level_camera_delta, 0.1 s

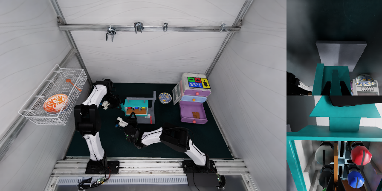R -64 725 438, 1 3 100, -1 -100 3, 4. L -164 721 486, 42 91 -2, 0 2 100, 10. Camera 865, 1 76 64, 100 -1 0

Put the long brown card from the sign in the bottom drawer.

R501491499500500501497 L500500500500500500490
